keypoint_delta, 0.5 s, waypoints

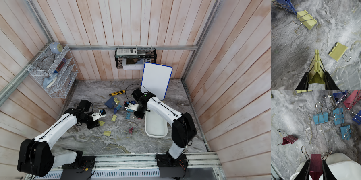R 19 768 391, -21 97 7, 36 1 93, 25. L -272 806 342, 34 93 15, 49 -3 -87, 26. Camera 895, 0 78 63, 100 0 0

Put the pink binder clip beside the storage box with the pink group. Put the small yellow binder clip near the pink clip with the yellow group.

R501500500508501522490500475 L499545496513499486491497530
